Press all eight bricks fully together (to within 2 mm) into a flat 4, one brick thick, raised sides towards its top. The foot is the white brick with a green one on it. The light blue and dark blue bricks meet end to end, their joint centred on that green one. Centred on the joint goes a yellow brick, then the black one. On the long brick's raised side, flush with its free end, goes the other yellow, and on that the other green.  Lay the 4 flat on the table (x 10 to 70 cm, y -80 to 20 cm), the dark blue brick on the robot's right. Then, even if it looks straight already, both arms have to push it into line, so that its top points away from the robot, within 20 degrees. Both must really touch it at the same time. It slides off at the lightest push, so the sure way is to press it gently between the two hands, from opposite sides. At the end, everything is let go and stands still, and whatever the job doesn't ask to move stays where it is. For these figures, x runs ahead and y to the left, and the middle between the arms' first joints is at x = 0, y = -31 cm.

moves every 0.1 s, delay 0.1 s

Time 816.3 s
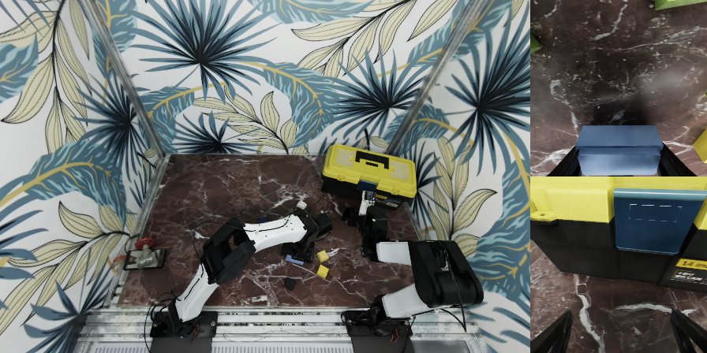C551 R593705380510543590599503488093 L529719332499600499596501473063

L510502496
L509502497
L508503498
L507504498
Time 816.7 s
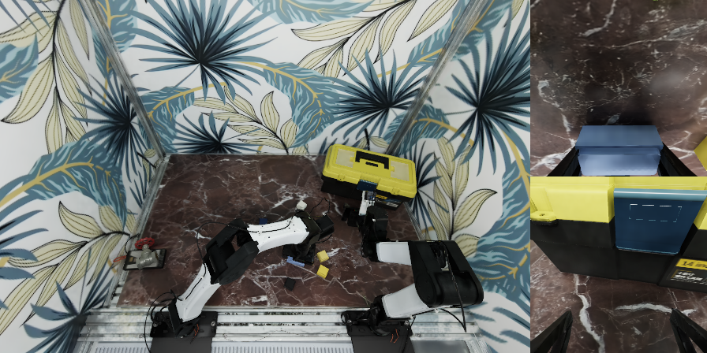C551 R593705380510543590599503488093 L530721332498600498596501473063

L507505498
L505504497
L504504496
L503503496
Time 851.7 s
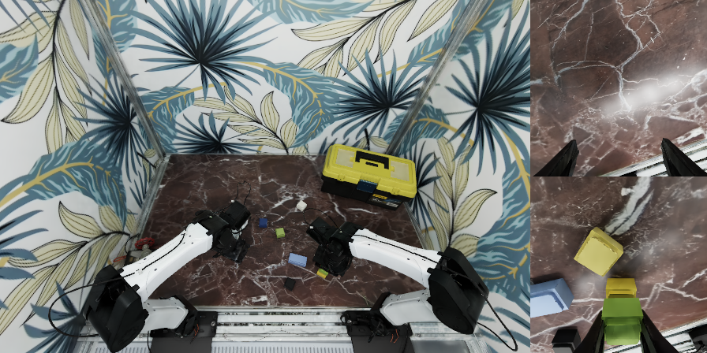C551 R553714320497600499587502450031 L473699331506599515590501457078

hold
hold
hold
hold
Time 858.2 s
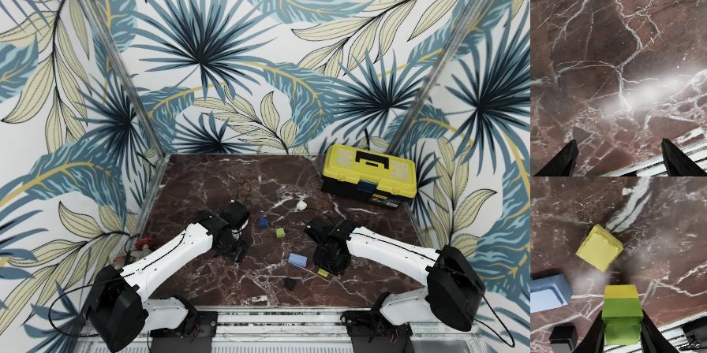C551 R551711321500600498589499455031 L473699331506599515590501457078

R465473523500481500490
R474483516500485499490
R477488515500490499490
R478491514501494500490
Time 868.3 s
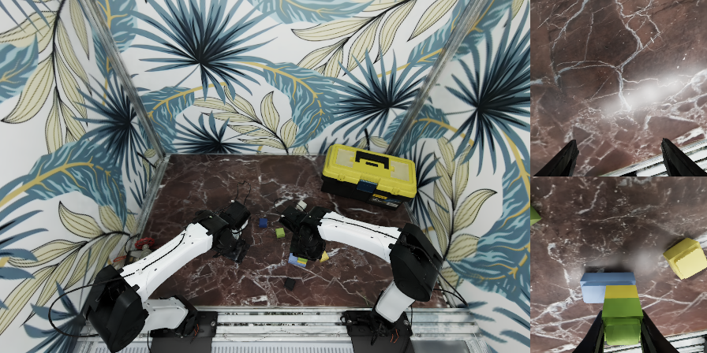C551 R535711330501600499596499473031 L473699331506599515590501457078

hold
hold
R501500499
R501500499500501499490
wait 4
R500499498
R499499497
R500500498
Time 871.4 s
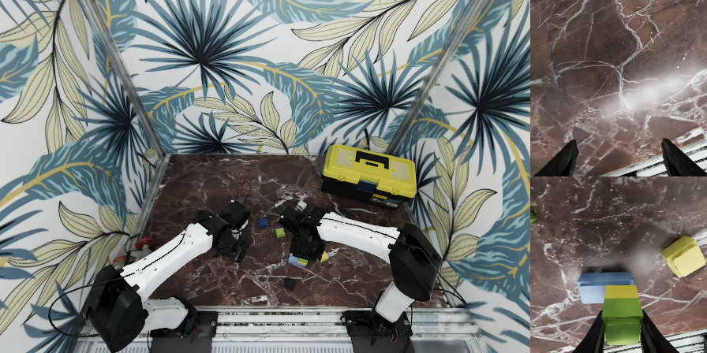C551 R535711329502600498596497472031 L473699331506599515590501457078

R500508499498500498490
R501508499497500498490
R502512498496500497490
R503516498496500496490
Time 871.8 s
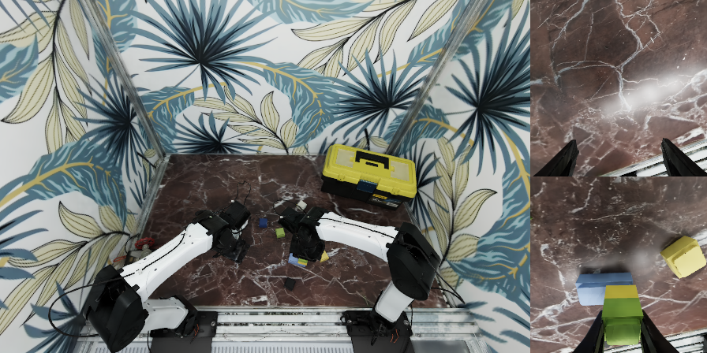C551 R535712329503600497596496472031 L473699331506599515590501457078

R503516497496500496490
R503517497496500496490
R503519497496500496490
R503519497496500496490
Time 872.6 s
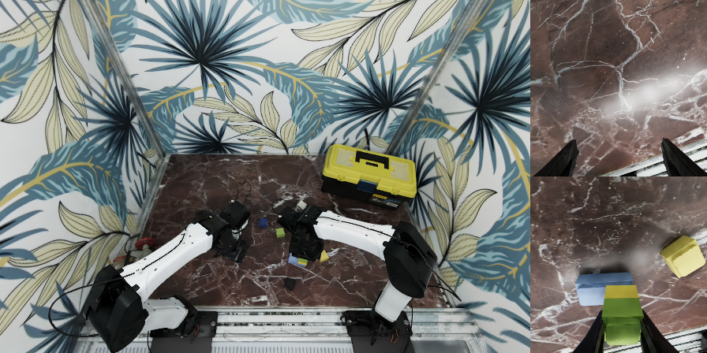C551 R535712329505600496596495472031 L473699331506599515590501457078

R501507498
R501507499
R501507499
R501507499
R501507499
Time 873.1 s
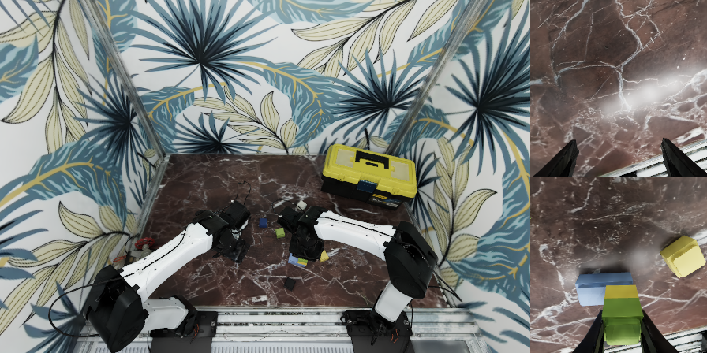C551 R535712329504600496596495472031 L473699331506599515590501457078

R501506499
R501506498
R502506498
R502506498
R502507498
R501507498
R501506498
R500498499501500502490
R499489501503500505490
R498488502504500505490
R497487502504500505490
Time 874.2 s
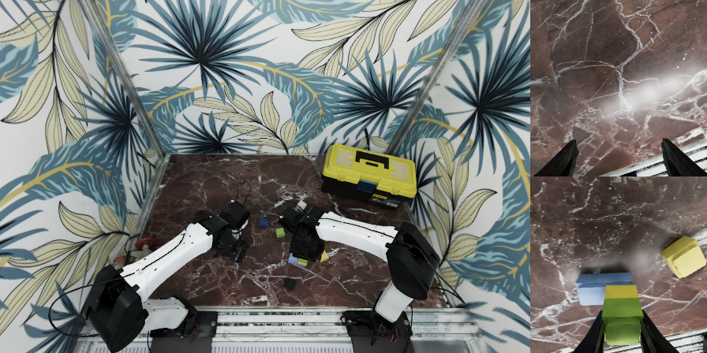C551 R535711329502600498596497472031 L473699331506599515590501457078

R497492502502500503490
R499497502
R499498501
R499498501
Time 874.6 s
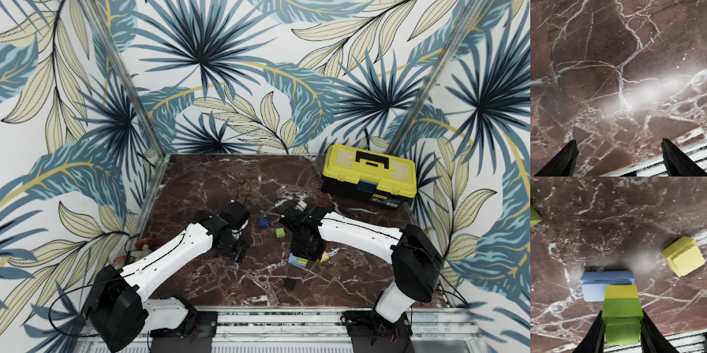C551 R535710330501600499596499472031 L473699331506599515590501457078

R499498501
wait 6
R500498500
R500498500
hold
hold
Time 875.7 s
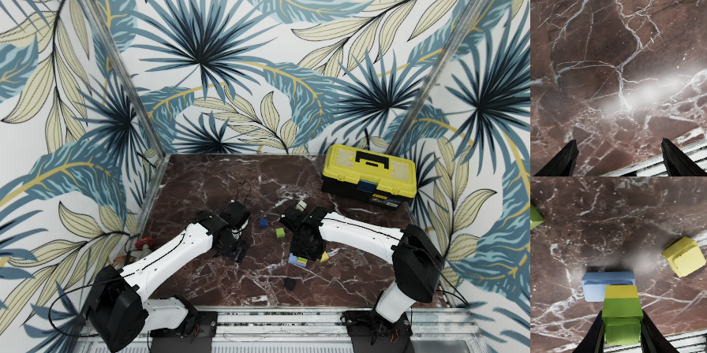C551 R535710330500600500596500472031 L473699331506599515590501457078

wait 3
R500502500499500499490
R500504499
R500504499
R500504499
R500504499
R500504500
R500503499
R501503499
R501503499
R501503499
R500503499
hold
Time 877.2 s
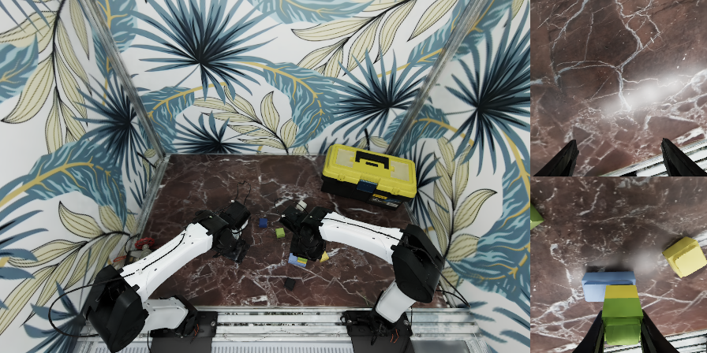C551 R535710330500600499596500472031 L473699331506599515590501457078

hold
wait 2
R501502500499500499490
R501504500498500498490
R501506499498500498490
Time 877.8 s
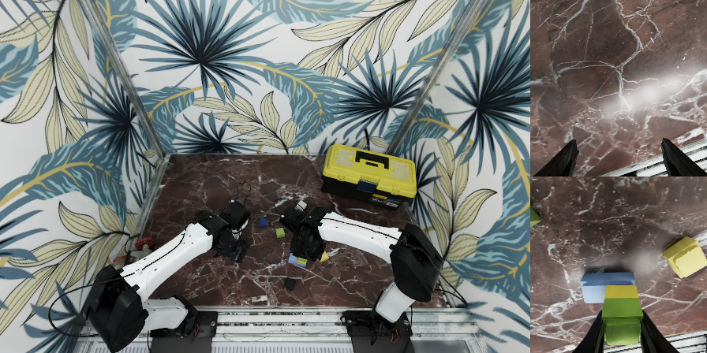C551 R535711330501600498596499472031 L473699331506599515590501457078

R501505499498500498490
R501504499
R501507499498500497490
R502511498496500496490
R503514497495500495490
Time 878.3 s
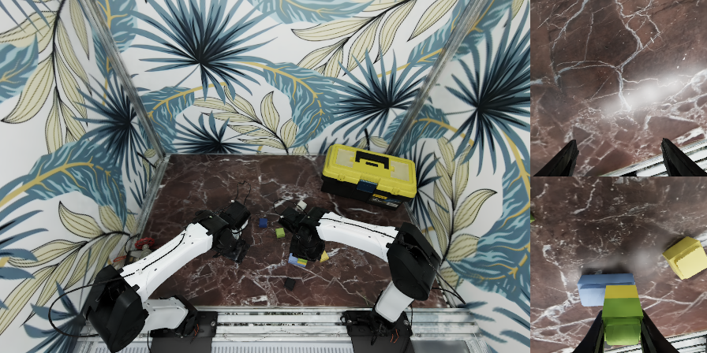C551 R535712330502600497596497472031 L473699331506599515590501457078

R503514497496500495490
R504512497496500496490
R504514497496500496490
R504513497496500496490
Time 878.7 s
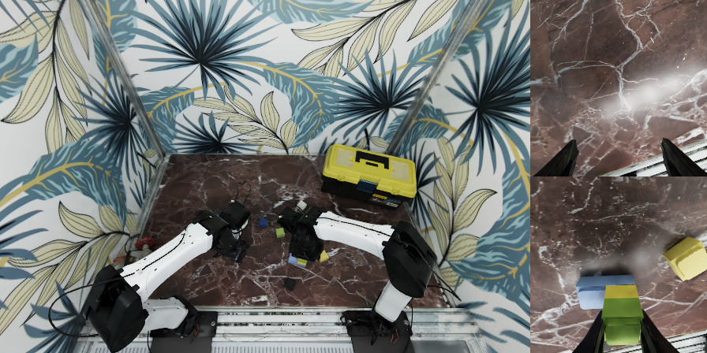C551 R535713330504600496596495472031 L473699331506599515590501457078

R504513496496500496490
R503507498498500498490
R501501499500500500490
R501501499
R502501499
R502501499
R502501499
R501501499
R502501499
R502501499
R502501499
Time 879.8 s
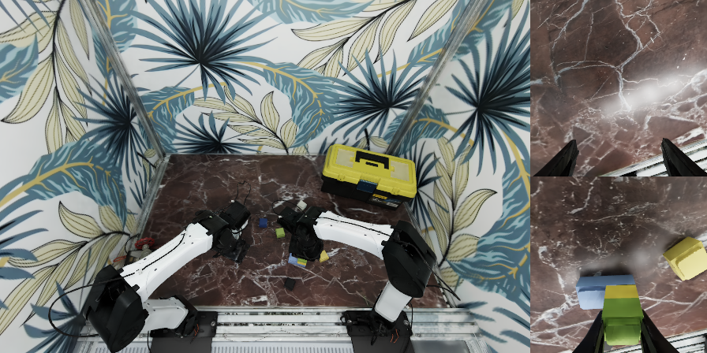C551 R535713330504600496596496472031 L473699331506599515590501457078

R501501499
R501501499
R501501499
R501501499
R501501499
R501500499501500501490
R500499500503500503490
R500499500502500503516
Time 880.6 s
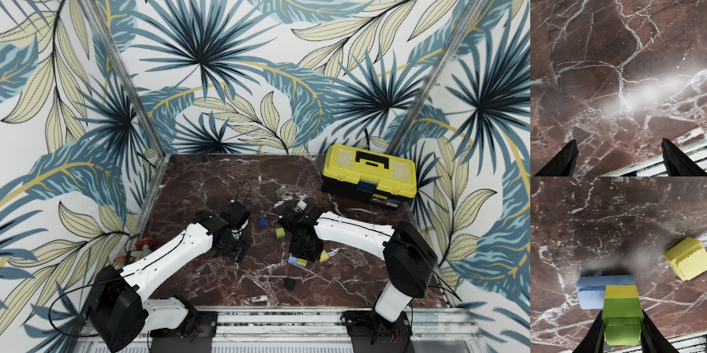C551 R535713330502600497596497472031 L473699331506599515590501457078

R499499500501500501516
R499499501501500501513
R496496504
R496496504
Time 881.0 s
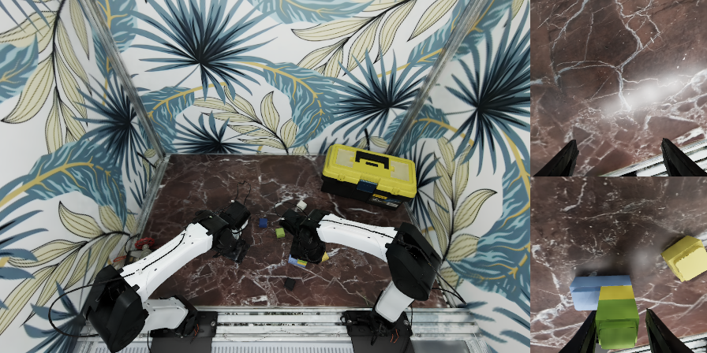C551 R536714328502600497596497472046 L473699331506599515590501457078

R495494505
R495483505
R495471504
R495463503
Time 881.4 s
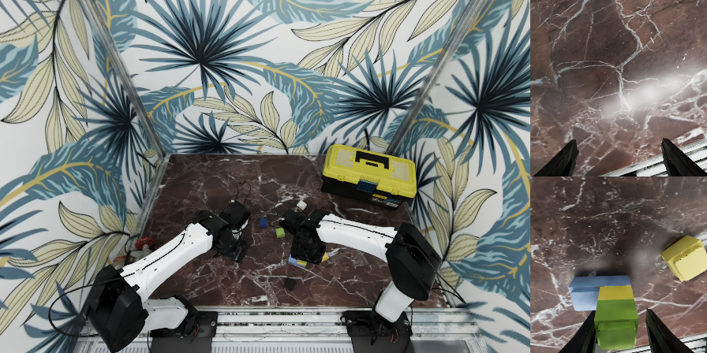C551 R535712329502600497596497472046 L473699331506599515590501457078

R496460499
R493469484503504499500
R487478471505508498500
R488486471505508497500
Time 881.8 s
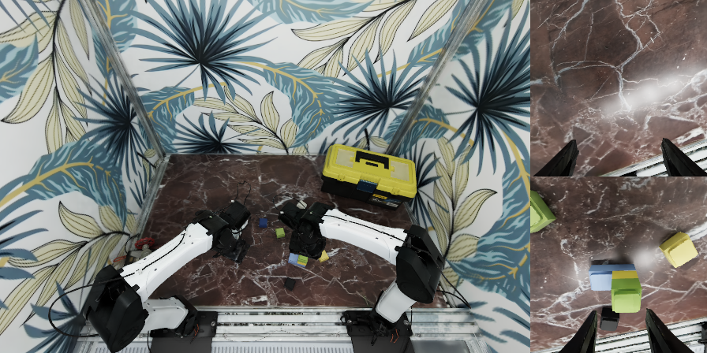C551 R532704326501600500596499471046 L473699331506599515590501457078

R487494472507511498505
R488501475509514498505
R488503476510513498500
R489509480509513498500
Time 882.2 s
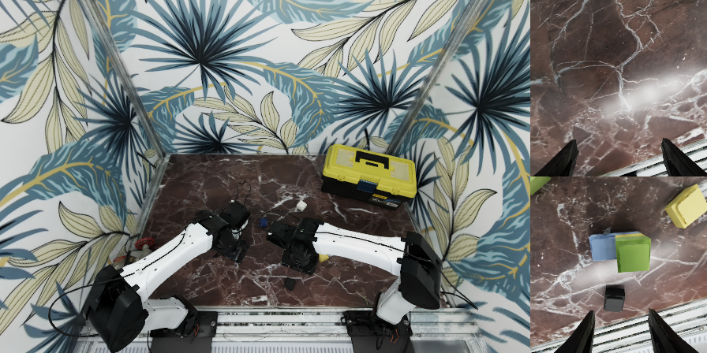C551 R527705316504600504594497465051 L473699331506599515590501457078

R492513489509514498500
R495516494508513498500
R496517495507510497500
R497513497507508498500
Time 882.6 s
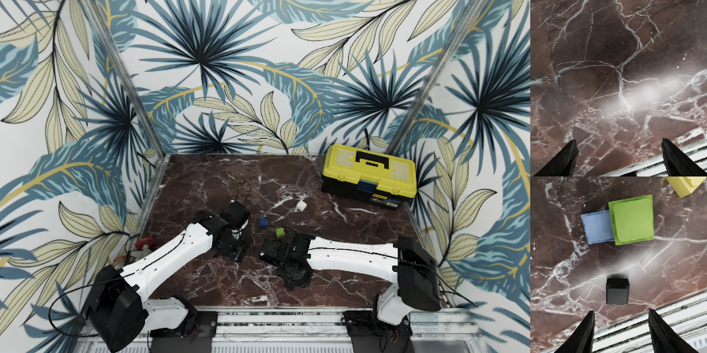C551 R524708312506599509590498457051 L473699331506599515590501457078

R497511499506506499505
R499510500504504499505
R500511501503502498500
R500512500503501498500
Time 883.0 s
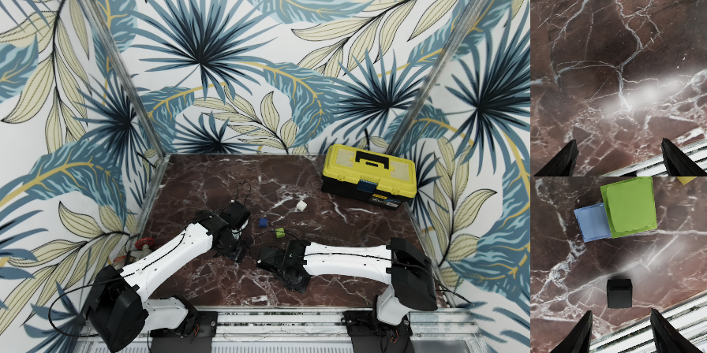C551 R523711311507599511588499452055 L473699331506599515590501457078

R501512500503501498500
R501511500503501498500
R501507500
R501504501
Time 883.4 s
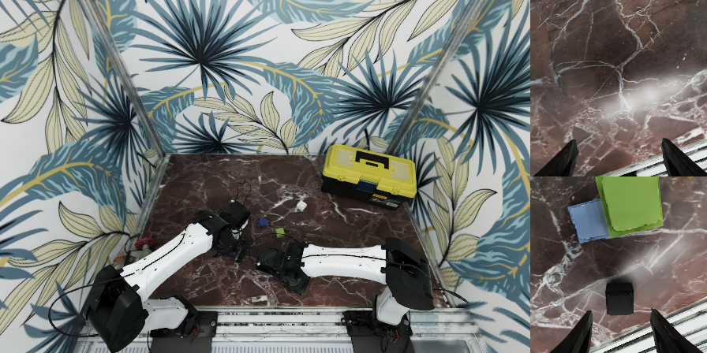C551 R523714311507599511587499451055 L473699331506599515590501457078

R501503500
R502503501
R502503500
R502502500
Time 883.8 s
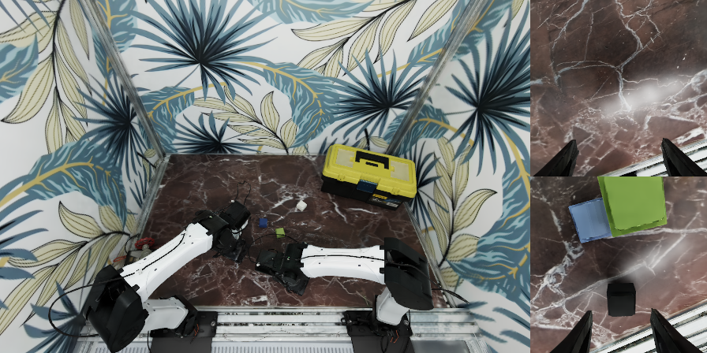C551 R523714311508599513587500451055 L473699331506599515590501457078

R502501500
hold
hold
hold
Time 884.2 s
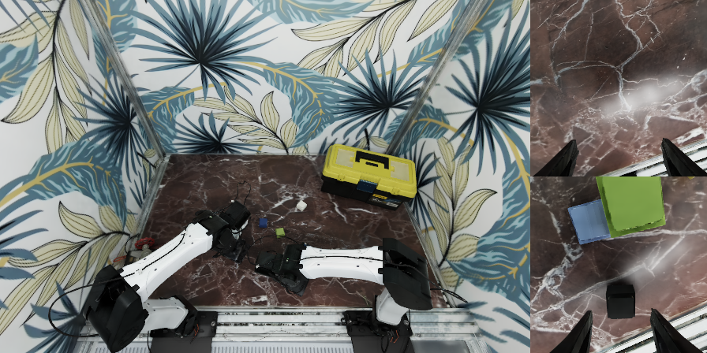C551 R523714311508599514587500451055 L473699331506599515590501457078

hold
R501507499499499500500
R500512499
R499514499
R496512500500498501500
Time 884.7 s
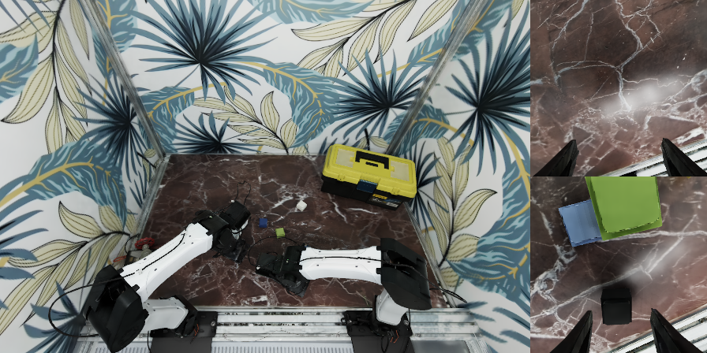C551 R524717310511599513587497451055 L473699331506599515590501457078

R494510500500498502500
R494506500500498503500
R495507500500498502500
R495507500
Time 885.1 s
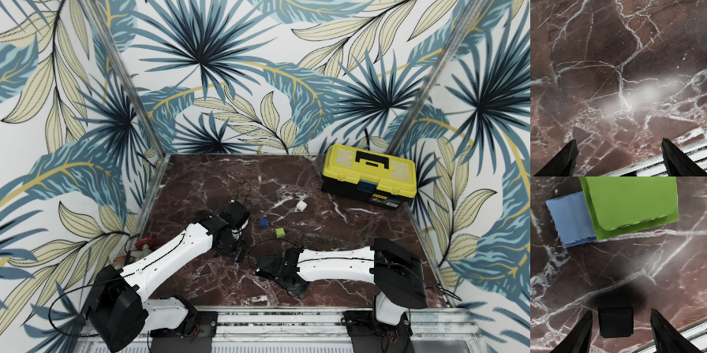C551 R524720310510599514587498451055 L473699331506599515590501457078

R496508501
R496506501
R496503501
R496501501
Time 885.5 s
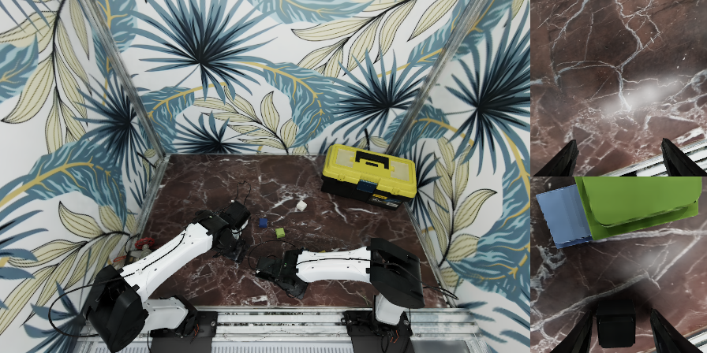C551 R524722310510599514587498451055 L473699331506599515590501457078

R497500501
R497500500
hold
hold
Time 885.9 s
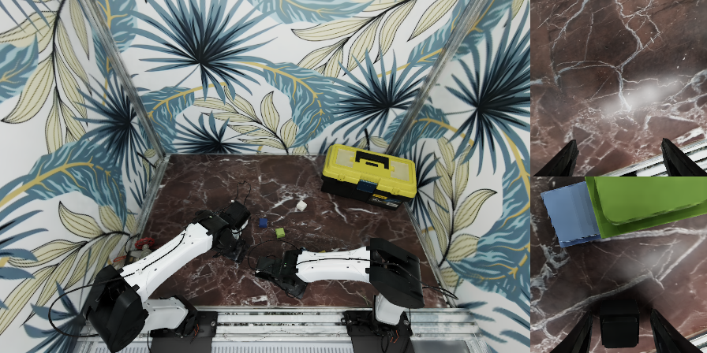C551 R523722310509599514588499452055 L473699331506599515590501457078

hold
hold
hold
R500500500499500501460
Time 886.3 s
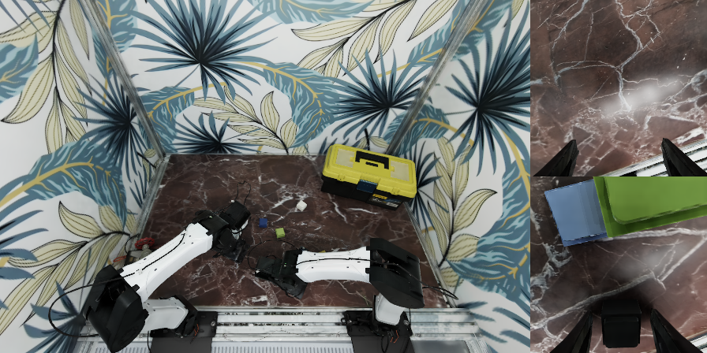C551 R523722310509599514588499453055 L473699331506599515590501457078

R500500500499500501460
R500500500499500500477
R500500500499501500484
R500500499499501500484
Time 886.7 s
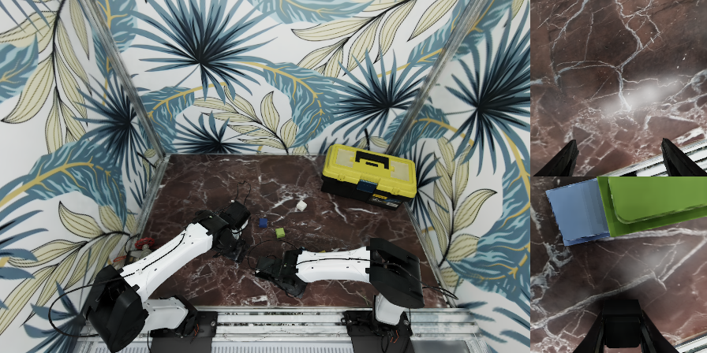C551 R523722310508599514588499453031 L473699331506599515590501457078

R500499499499501500484
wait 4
R503489499500493500490
R506479499500486500490
R515464501501480500490
R521452505502476501490
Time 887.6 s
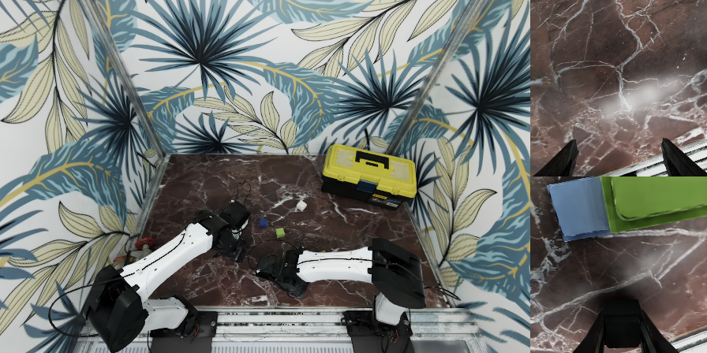C551 R524719309508599513592498461031 L473699331506599515590501457078

R531448512503474501490
R540453517503473499490
R544465521502474497490
R544475522502474496490
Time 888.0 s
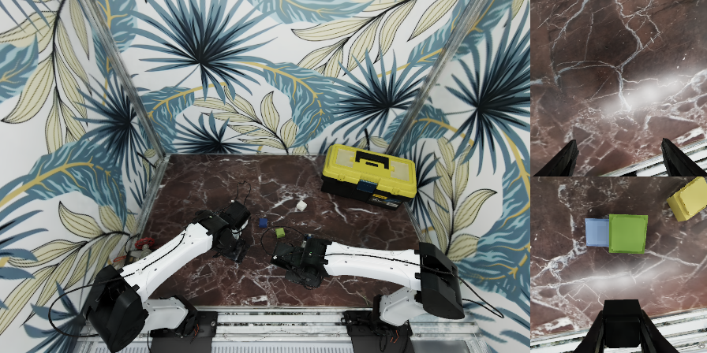C551 R533703314500599516598503481031 L473699331506599515590501457078

R537484520502477496490
R534490522502476497490
R532493525502476498490
R528495525503478499490
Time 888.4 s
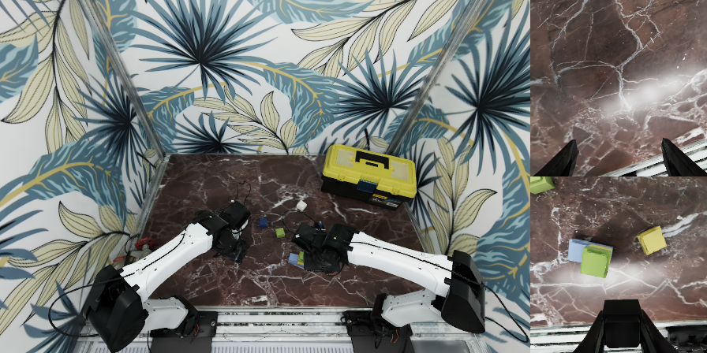C551 R546700322500599515600501498031 L473699331506599515590501457078

R522502529503476500490
R516509532504474501490
R510510529504476501490
R500516523505475502490
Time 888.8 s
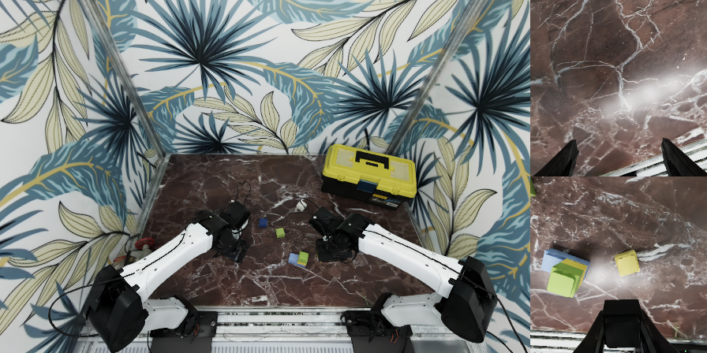C551 R555702330499599513599500514031 L473699331506599515590501457078

R492520516505474502490
R492518511504479502490
R493514511505486503490
R494511513506492503490
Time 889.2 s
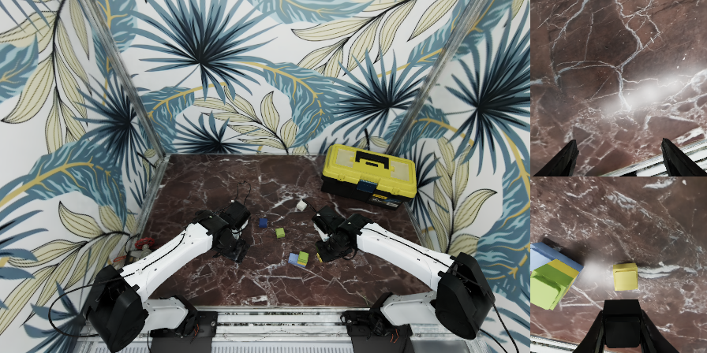C551 R555708331496599512594500534031 L473699331506599515590501457078

R495508511505495503490
R497508510505497502490
R497507510505498502490
R498508509504498502490
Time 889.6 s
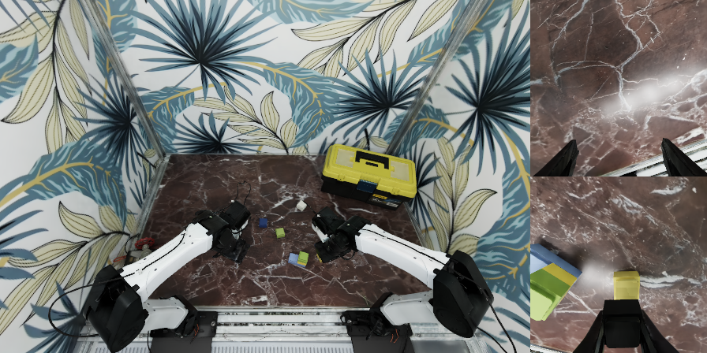C551 R554711332495599513593500537031 L473699331506599515590501457078

R499508510504499502490
R499508510504499502490
R499505509504499502490
R499505509504499502490
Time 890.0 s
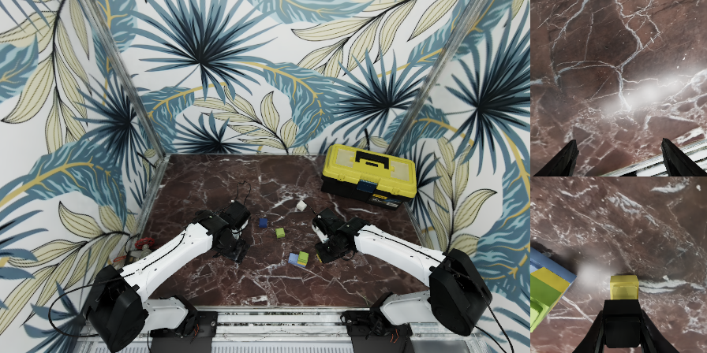C551 R555714333494599513593500537031 L473699331506599515590501457078

R499504509504499502490
R499504508504499501490
R498502507504499501490
R497501507504499501490
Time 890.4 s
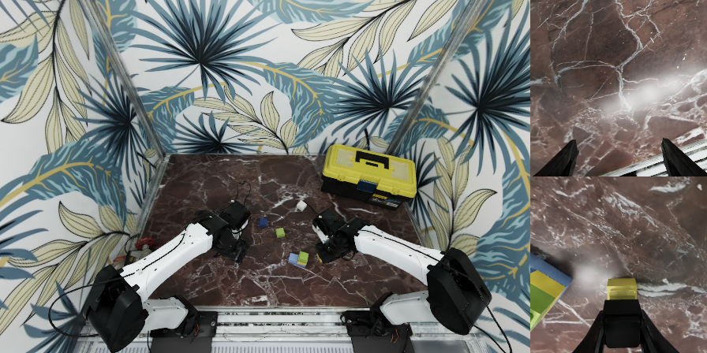C551 R556715333494599513593501537031 L473699331506599515590501457078

R497500507504499501490
R498500506504499501490
R498500506503499501490
R498500505503499501490
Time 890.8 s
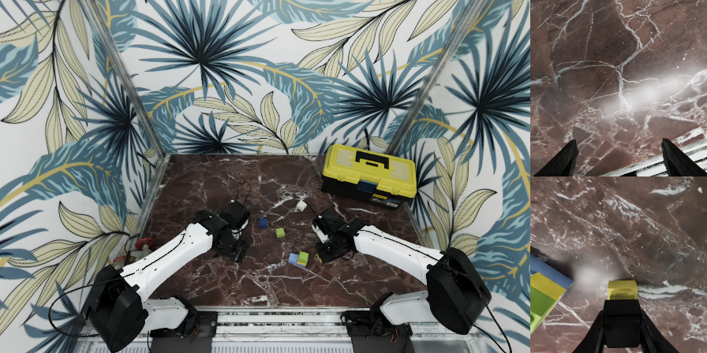C551 R555715334493599514593501537031 L473699331506599515590501457078

R498499504
R499499503
hold
hold
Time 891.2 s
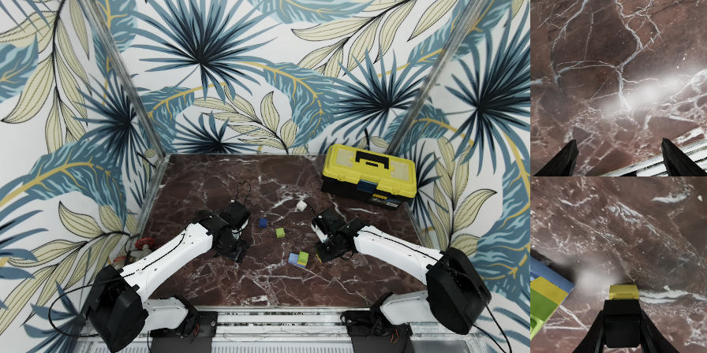C551 R554715335492598516592501538031 L473699331506599515590501457078

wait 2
R502501501
R503502502499501499490
R502502501
R501502501
hold
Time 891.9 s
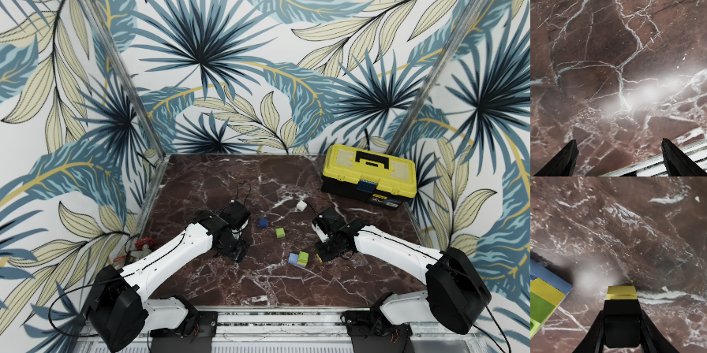C551 R555715335492598516593501538031 L473699331506599515590501457078

hold
hold
hold
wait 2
R500498501
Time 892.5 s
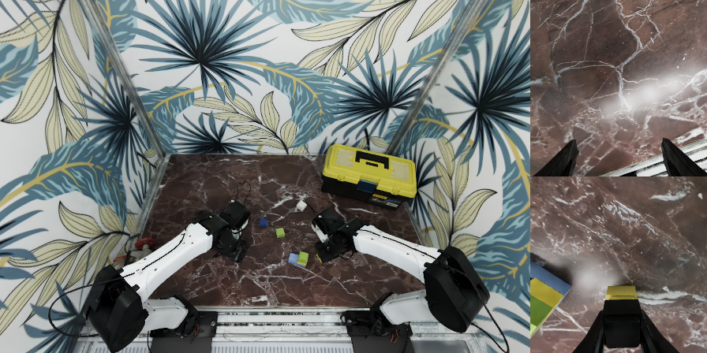C551 R555716335493599515593501538031 L473699331506599515590501457078

R500498501
R500500501
R500502500499500499490
R501503500
R501504499498500498490
R501504499
R502506498497500498490
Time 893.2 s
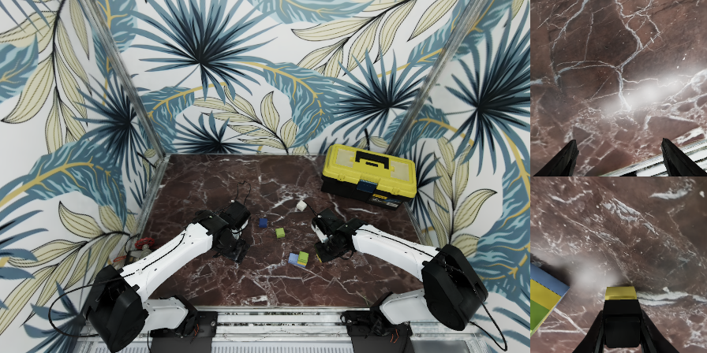C551 R555717335494599514593500538031 L473699331506599515590501457078

R502509496496500497490
R503512495495500497490
R504512495495500497490
R504511494495500497490
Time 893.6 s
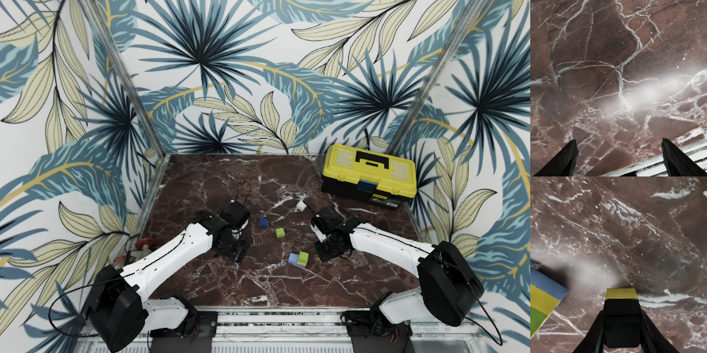C551 R555717335495599512593500538031 L473699331506599515590501457078

R504510493496500497490
R504510493496500497490
R503505494498500499490
R502500496500500500490
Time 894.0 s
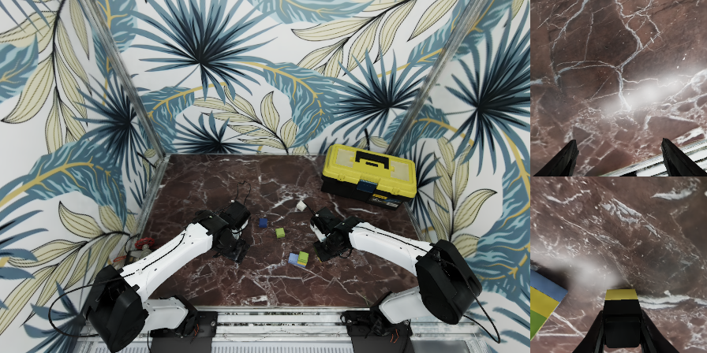C551 R555717335496599512593499538031 L473699331506599515590501457078

R502501496
R502501496
R502501496
R502501496
R503501496
R503501496
R502501496
R501501497
R501501498
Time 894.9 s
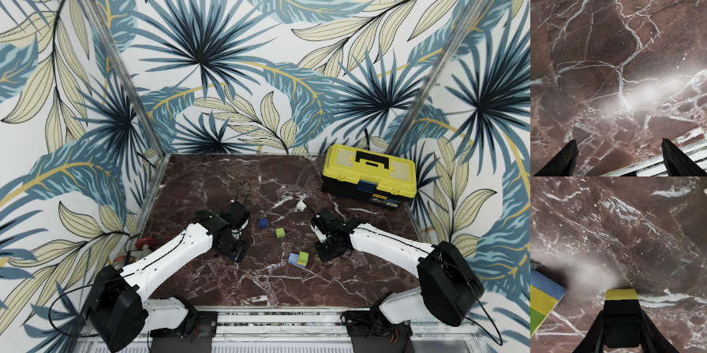C551 R555717335495599513593500538031 L473699331506599515590501457078

R502501498
R502501498
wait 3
R500495500501500501490 L489499500
R500489500503500503490 L477497500
R495479504503504503490 L464495500
R488470509503508502490 L457494498
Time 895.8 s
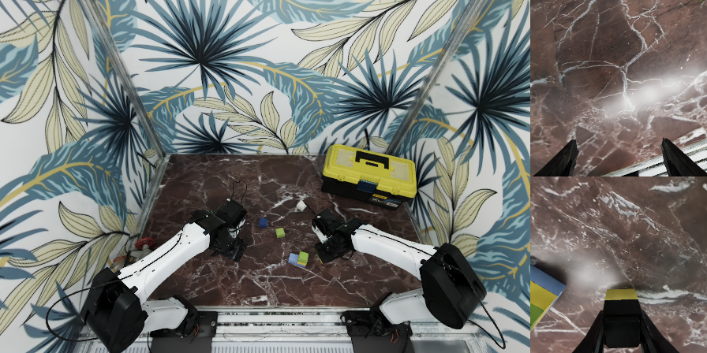C551 R556716334495599513593500537031 L468698333507598517591500459078

R476469519502511502490 L467500494498503501500
R466470527502512502490 L479507492497505501500
R467479525500511501490 L489512491497506501500
R467485524500511500490 L494509493497505500500
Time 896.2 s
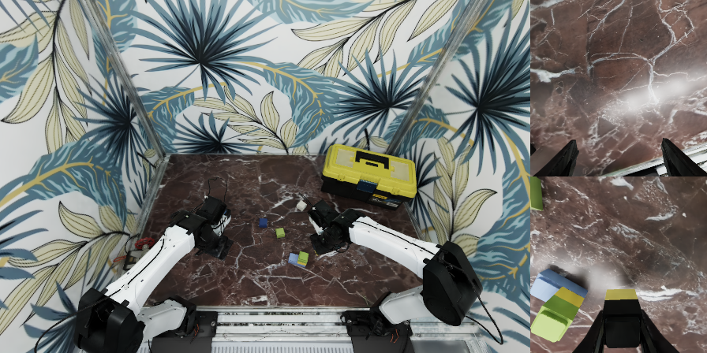C551 R548708340495599515596501529031 L459698333506599516591501459078

R466487525500512500490 L496504497
R462486528501512500490 L499501499
R472490521501509501490 L499500499
R473491520501509501490
